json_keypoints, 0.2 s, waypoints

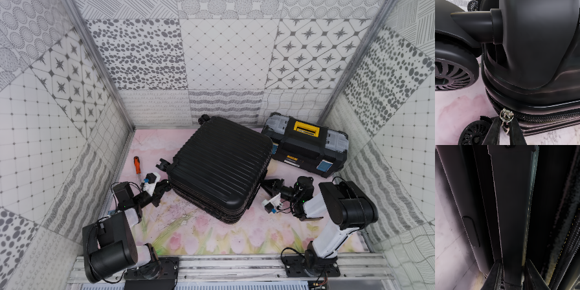R 319 -160 76, 56 79 -25, 15 20 97, 22. L 303 279 108, 71 -65 -28, -67 -74 2, 8. Camera -104 58 895, 62 -1 -78, -1 -100 0
{"right": {"points": [252.4, -254.9, 105.9, 315.9, -164.0, 55.4, 322.1, -155.4, 96.5]}, "left": {"points": [217.7, 356.4, 141.4, 293.5, 268.2, 108.5, 312.4, 289.2, 108.0]}}

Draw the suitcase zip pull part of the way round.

{"right": {"points": [257.4, -251.2, 106.7, 323.3, -158.9, 66.5, 326.5, -154.8, 85.8]}, "left": {"points": [196.9, 338.8, 148.9, 280.3, 262.4, 107.4, 293.0, 279.6, 106.9]}}
